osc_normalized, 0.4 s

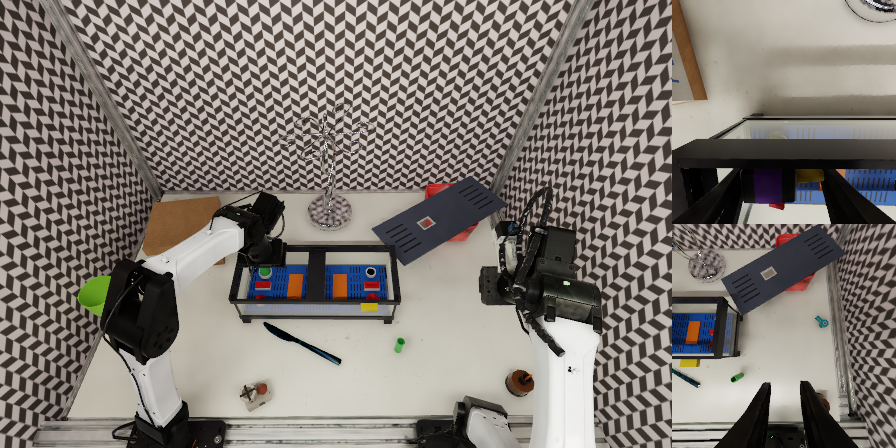R 236 -343 269, 58 0 -81, 0 -100 0, 31. L 388 147 111, 28 1 -96, -1 -100 -2, 66. Camera -119 -37 889, 63 0 -78, 0 -100 -1

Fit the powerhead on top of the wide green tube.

[0.000, 0.000, 0.000, 0.000, 0.000, 0.000, 0.35, 0.004, 0.000, 0.003, 0.005, -0.008, 0.004, -0.63]
